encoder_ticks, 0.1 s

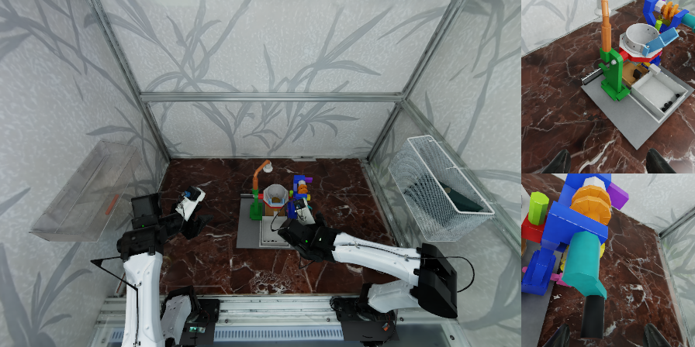R joints 58 81 54 -37 62 25, 275 -137 181, 85 -30 -44, -2 -85 53, 55. L joints 15 51 60 -57 45 38, 238 241 279, 63 -56 -54, -67 -74 -1, 54. Camera -111 61 894, 64 -1 -77, -1 -100 0
2713,2964,2659,1625,2750,2337,55,2216,2631,2736,1397,2555,2482,54

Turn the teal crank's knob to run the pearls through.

2770,2943,2718,1422,2783,2472,56,2216,2631,2736,1397,2555,2482,54
